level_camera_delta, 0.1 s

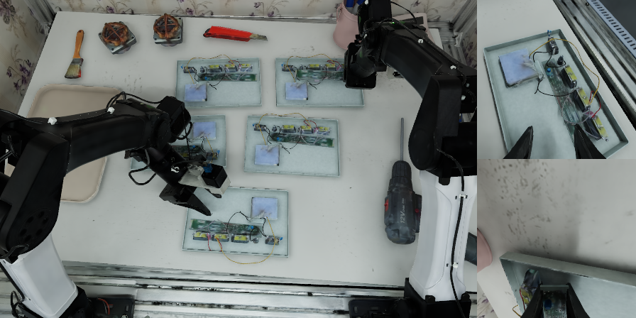R 273 693 550, 2 92 39, -8 39 -92, 23. L -65 665 211, 62 66 -43, -46 -14 -88, 39. Camera 718, -1 91 42, 100 1 0

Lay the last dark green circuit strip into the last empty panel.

R502500503501499501493 L500500500500500500501
